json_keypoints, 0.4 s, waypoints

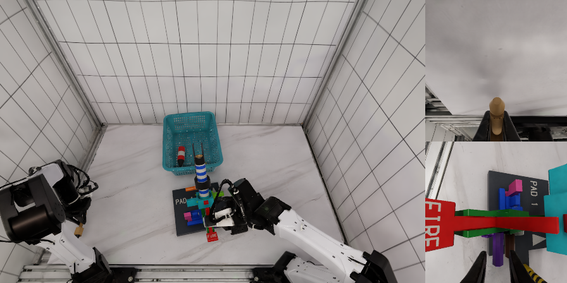R 161 -93 131, 17 55 -82, 93 18 32, 26. L 185 437 52, -34 -6 -94, 9 -100 3, 11. Camera -123 -60 886, 65 0 -76, 0 -100 0
{"right": {"points": [140.5, -158.2, 229.0, 140.0, -96.8, 123.3, 182.6, -88.4, 138.0]}, "left": {"points": [226.2, 444.0, 164.2, 186.3, 421.5, 52.2, 183.6, 452.5, 51.2]}}

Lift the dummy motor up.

{"right": {"points": [132.5, -155.4, 286.9, 129.0, -93.1, 179.9, 184.6, -80.3, 203.3]}, "left": {"points": [247.3, 417.0, 203.4, 228.2, 378.1, 91.1, 224.6, 397.3, 86.8]}}
